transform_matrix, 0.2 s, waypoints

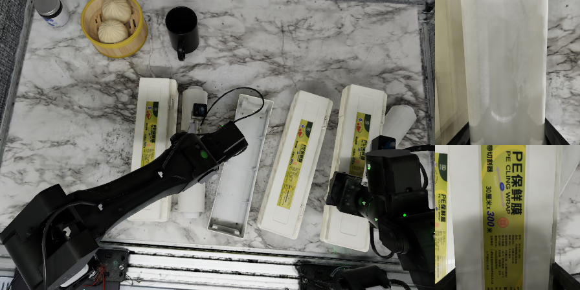R 207 -275 148, 32 -6 -95, -17 -99 1, 83. L 284 69 35, 32 17 -93, 3 -98 -17, 64. Camera 143 -1 780, 21 2 -98, 7 -100 0
right matrix: 0.933 -0.167 0.319 0.207 -0.155 -0.986 -0.060 -0.275 0.324 0.007 -0.946 0.148; gripper: 0.083
left matrix: 0.947 0.031 0.319 0.284 -0.027 -0.985 0.173 0.069 0.319 -0.172 -0.932 0.035; gripper: 0.064

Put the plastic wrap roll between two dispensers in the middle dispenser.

right gripper: 0.069
left matrix: 0.948 0.030 0.317 0.285 -0.030 -0.982 0.184 0.061 0.317 -0.184 -0.931 0.080; gripper: 0.045
